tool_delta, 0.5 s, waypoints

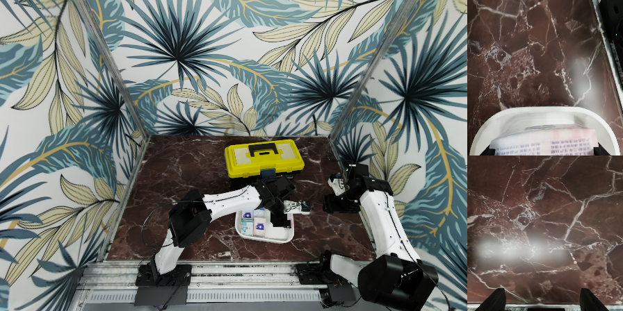R 407 726 317, -1 99 16, 100 1 1, 60. L 232 763 294, 59 80 -10, -15 -2 -99, 66. Camera 880, 1 78 63, 100 -2 0

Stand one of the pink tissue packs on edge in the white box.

R500500500500500500501 L455493554495502499487
